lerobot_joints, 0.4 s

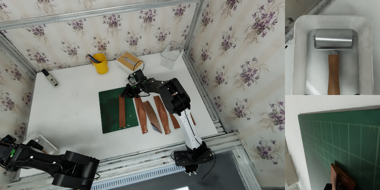R joints 28 138 91 -10 -47 43, 411 59 20, 0 82 -57, 2 -57 -82, 6. L joints 73 48 32 -46 10 18, 89 494 109, 31 40 -86, 79 -61 -1, 44. Camera -96 -36 877, 50 -3 -86, -9 -100 -1
{"right_j1.pos": 28.0, "right_j2.pos": 138.0, "right_j3.pos": 91.4, "right_j4.pos": -9.5, "right_j5.pos": -46.5, "right_j6.pos": 43.2, "right_grip.pos": 7, "left_j1.pos": 72.6, "left_j2.pos": 47.6, "left_j3.pos": 32.4, "left_j4.pos": -45.7, "left_j5.pos": 10.3, "left_j6.pos": 18.2, "left_grip.pos": 49}

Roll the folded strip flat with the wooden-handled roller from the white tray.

{"right_j1.pos": 28.0, "right_j2.pos": 139.0, "right_j3.pos": 91.2, "right_j4.pos": -11.1, "right_j5.pos": -45.3, "right_j6.pos": 42.9, "right_grip.pos": 6, "left_j1.pos": 72.2, "left_j2.pos": 47.2, "left_j3.pos": 27.9, "left_j4.pos": -38.2, "left_j5.pos": 11.3, "left_j6.pos": 17.6, "left_grip.pos": 49}
